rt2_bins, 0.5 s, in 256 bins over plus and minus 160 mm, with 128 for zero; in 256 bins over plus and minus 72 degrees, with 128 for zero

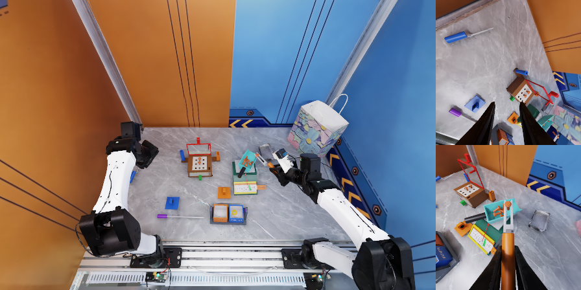R 327 -194 178, 66 49 -57, 62 -78 5, 18. L 350 346 236, 51 -4 -86, 71 -55 44, 38. Camera -124 54 879, 64 1 -76, 1 -100 0

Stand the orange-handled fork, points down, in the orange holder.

0 128 129 128 128 128 128 255 128 128 128 128 128 128 150
